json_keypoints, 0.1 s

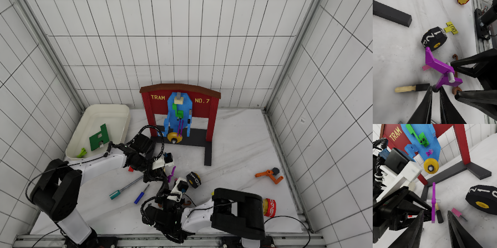R 220 1 100, 98 2 -18, -8 -85 -52, 42. L 250 32 77, -12 -65 -75, -96 -11 24, 13. Camera -120 -62 880, 64 0 -76, 0 -100 0
{"right": {"points": [101.6, -1.3, 121.0, 222.0, 27.4, 115.9, 217.3, -25.1, 83.5]}, "left": {"points": [263.7, 110.2, 166.6, 233.9, 30.4, 80.5, 265.8, 33.9, 72.5]}}

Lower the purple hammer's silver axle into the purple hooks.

{"right": {"points": [102.2, 0.8, 121.2, 221.4, 33.6, 114.1, 217.8, -18.1, 81.0]}, "left": {"points": [263.7, 110.2, 166.7, 240.2, 30.9, 79.2, 259.5, 33.0, 74.3]}}
